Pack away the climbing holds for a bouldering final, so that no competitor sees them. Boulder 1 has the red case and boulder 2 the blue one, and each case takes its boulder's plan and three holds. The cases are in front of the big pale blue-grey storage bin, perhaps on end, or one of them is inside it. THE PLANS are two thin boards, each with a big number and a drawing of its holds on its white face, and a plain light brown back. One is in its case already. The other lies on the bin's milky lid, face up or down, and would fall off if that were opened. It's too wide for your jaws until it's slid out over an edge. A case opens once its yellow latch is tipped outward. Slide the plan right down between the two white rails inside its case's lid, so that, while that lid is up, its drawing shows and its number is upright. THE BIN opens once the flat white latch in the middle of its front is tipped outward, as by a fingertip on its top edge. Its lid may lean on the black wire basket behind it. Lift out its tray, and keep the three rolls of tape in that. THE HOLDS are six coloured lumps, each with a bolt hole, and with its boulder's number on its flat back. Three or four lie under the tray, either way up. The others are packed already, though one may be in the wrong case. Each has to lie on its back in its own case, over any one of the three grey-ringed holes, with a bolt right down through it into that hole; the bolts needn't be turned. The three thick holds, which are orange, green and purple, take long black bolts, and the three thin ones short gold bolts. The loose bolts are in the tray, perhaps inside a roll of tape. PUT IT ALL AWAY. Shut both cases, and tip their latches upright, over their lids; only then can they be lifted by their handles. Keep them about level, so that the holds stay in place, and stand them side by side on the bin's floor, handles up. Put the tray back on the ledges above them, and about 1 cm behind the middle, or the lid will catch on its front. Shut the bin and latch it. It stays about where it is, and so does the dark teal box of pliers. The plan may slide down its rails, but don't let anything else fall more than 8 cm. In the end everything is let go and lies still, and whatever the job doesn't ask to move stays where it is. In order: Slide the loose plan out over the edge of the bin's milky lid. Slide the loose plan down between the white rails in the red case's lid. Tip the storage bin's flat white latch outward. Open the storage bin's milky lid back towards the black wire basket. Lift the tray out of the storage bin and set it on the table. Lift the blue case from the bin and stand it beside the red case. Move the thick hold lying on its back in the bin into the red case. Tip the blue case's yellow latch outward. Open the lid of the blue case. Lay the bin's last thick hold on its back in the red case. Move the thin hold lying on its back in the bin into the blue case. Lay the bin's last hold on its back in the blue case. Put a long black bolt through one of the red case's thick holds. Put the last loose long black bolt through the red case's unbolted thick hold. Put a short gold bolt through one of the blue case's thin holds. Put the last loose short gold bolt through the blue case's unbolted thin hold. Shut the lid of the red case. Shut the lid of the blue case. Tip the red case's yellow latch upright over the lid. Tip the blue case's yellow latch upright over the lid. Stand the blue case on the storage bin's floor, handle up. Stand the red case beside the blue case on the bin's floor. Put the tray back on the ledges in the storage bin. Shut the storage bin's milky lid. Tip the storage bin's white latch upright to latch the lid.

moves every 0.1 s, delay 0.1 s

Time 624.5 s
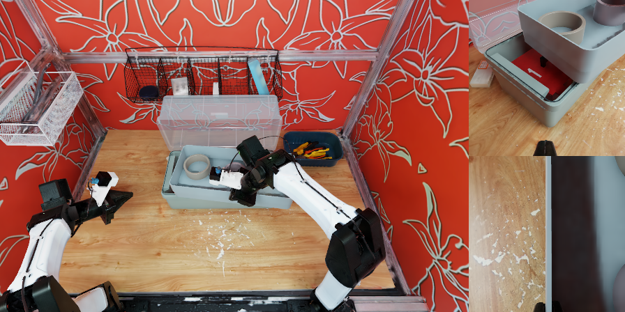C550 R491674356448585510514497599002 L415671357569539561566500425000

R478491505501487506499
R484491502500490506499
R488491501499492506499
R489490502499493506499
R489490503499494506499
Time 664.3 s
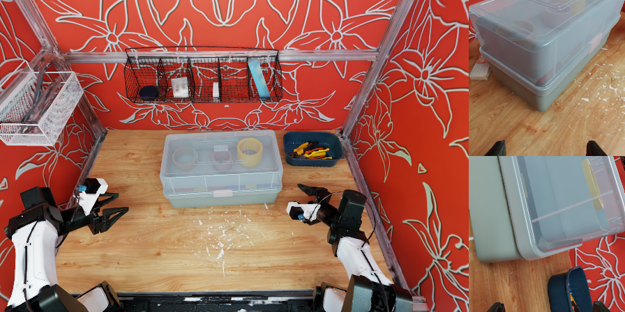C550 R546681362442531576519415549060 L412665347568541561567500425060

R504503499498503500500 L501494500
R502503499 L501497499
R501503499 L500499500
R500502499
hold
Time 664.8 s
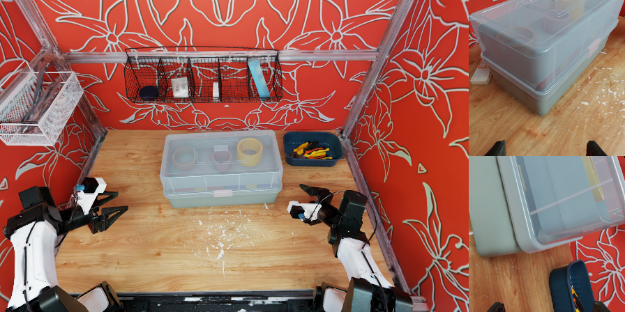C550 R548682362445532577521416550060 L412663347569539561566500425060

hold
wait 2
R498502502494497504493
R497505503486496507493
R498502507481494510488
R497496509479493512492
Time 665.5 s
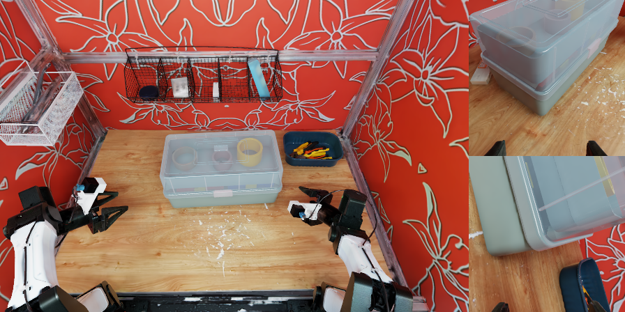C550 R548684363444537574524422558052 L412663347569539561566500425060

R496494508478492514489
R494497505476491515492
R494498504475490515488
R493498502475490515492
R493496501476490516489
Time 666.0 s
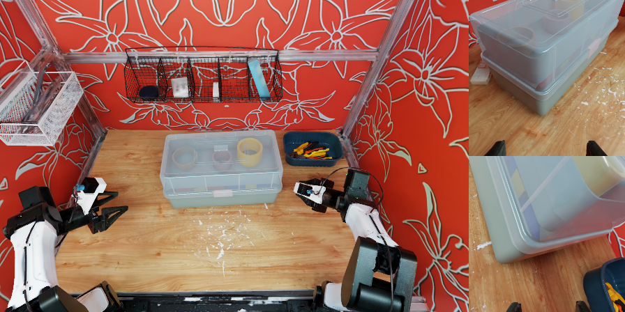C550 R549682369434547559530445578034 L412663347569539561566500425060

R492496500476490516492
R492495500475491517488
R492493500475491517492
R492492499475491518488
R492491499475491518492
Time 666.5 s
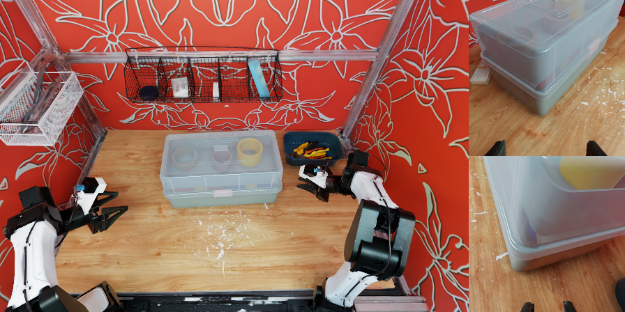C550 R550682374424551541530471591018 L412663347569539561566500425060

R492490499474492519492
R492489499474493519500
R483490504478494517493
R473492509482495515500
R467492508487497512500
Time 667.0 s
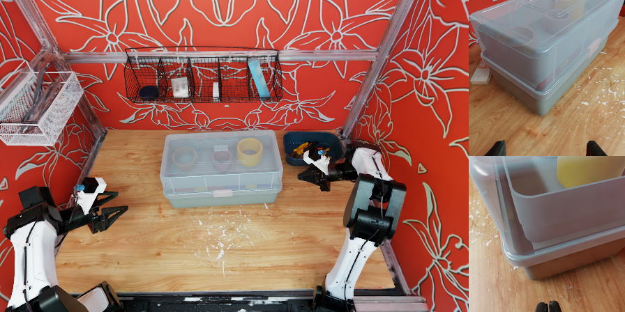C550 R551681380414548520524503597000 L412663347569539561566500425060

R463492507491498510500
R467493503494500508500
R472493504496501507500
R477493499498501506500
R479487497500501505500
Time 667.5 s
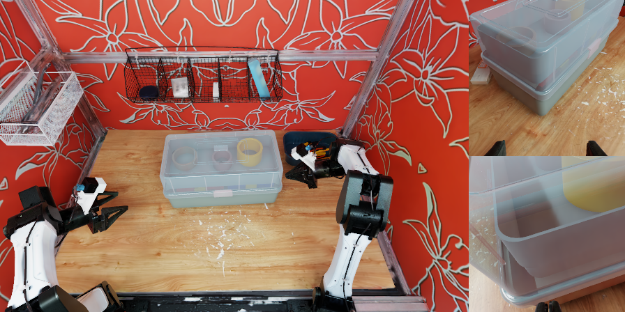C550 R540682382412545513521515597000 L412663347569539561566500425060

R480485494501500505500
R481485494502500505500
R484487495502499505500
R485488496501499505500
R482489494500498506500
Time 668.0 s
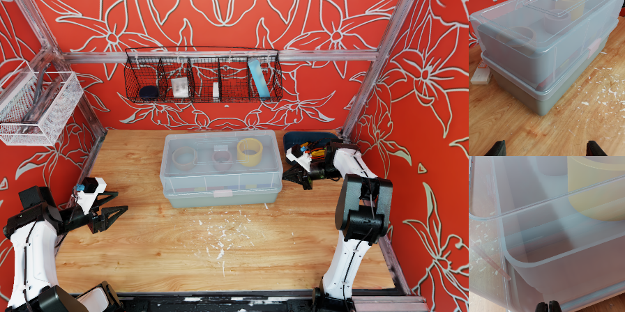C550 R537682381412545515524514596000 L412663347569539561566500425060

R481489494501498506500
R478489493501497506500
R476489491500496506500
R474489491500496506500
R475489491500495506500
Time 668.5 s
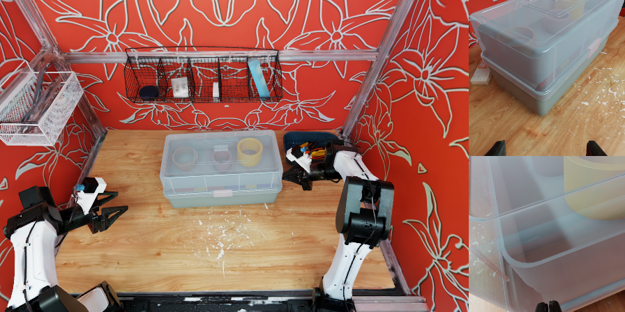C550 R537682381413545518527513595000 L412663347569539561566500425060

R475489491500494506500
R475489491499494506500
R476489491499494506500
R476489491499494506500
R476489491500494506500
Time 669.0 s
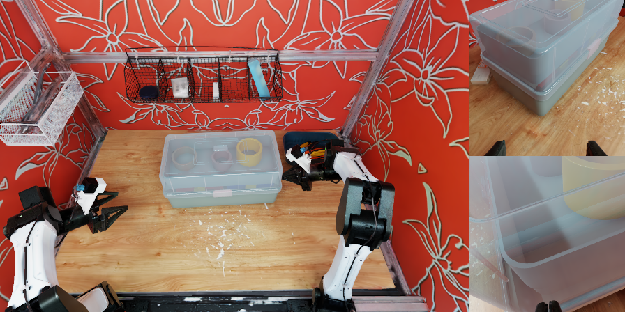C550 R537682381413545519528513595000 L412663347569539561566500425060

R476489491500493506500
R476489491500493506500
R476489491500493506500
R476489491500493506500
R478489492500494506500
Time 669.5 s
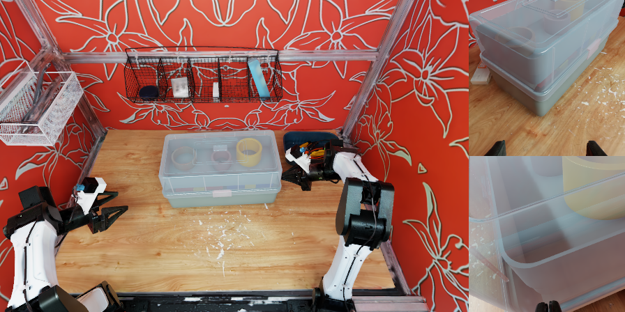C550 R536682381413545519528514595000 L412663347569539561566500425060

R484489493500496506500
R492489496500498505500
R496490497500499505500
R497490498500499505500
R497491498500499505500
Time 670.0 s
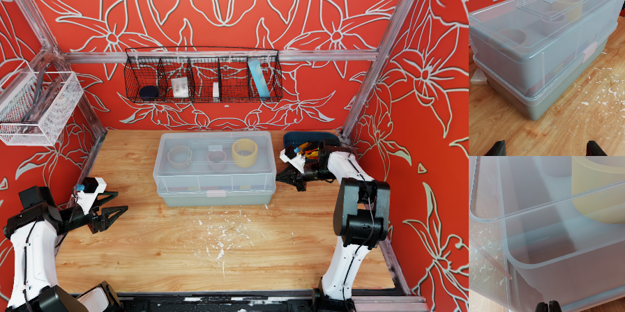C550 R531681379412544514523515596000 L412663347569539561566500425060

R497491498501499504500
R498493500
R499495501
R500496502
R500497502
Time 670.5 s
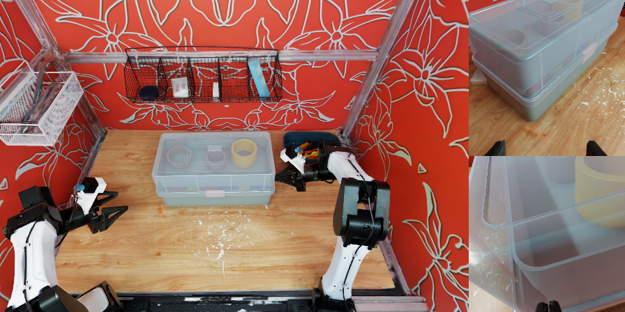C550 R530680378410541513521516596000 L412663347569539561566500425060

R501497502
R501498502
R501498502
R501499502
R501500502
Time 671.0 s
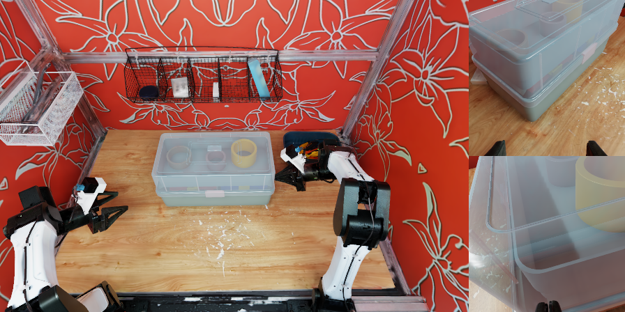C550 R530679378409540513521516596000 L412663347569539561566500425060

R501501502
R501501502
R501501502
R501501502
R501501502
R501502502
R508500498 L498507512501503498500
R514498495 L495514525501506496500
R520497492 L494518534502508495500
R526498490500503498514 L496517539505509495482
R532501489500505496510 L498512539509509496482
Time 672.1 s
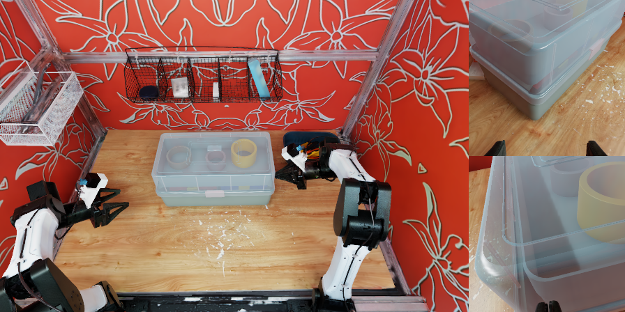C550 R530675378408538513518511598001 L410670354572539557564493423056

R535504490501507494507 L499506539512510496490
R533506487503508492515 L500506541511509494484
R528509483504509492516 L501507542510509494484
R526511482505510491510 L503507541510508494491
R527511484507511490518 L504504542510508494483
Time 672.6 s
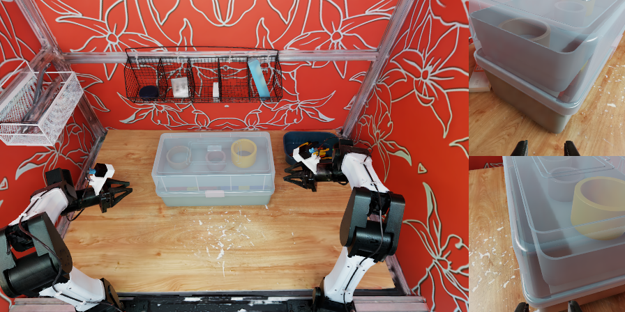C550 R537669374410537522524500597026 L408678370579534551555495417028

R528512486507512490517 L505503542509507494483
R528514486506513490509 L506502542508507494491
R527515486505513490518 L507501542506507495489
R527515486505514490518 L508499543505508495489
R527516486505514490509 L509499542503508496500
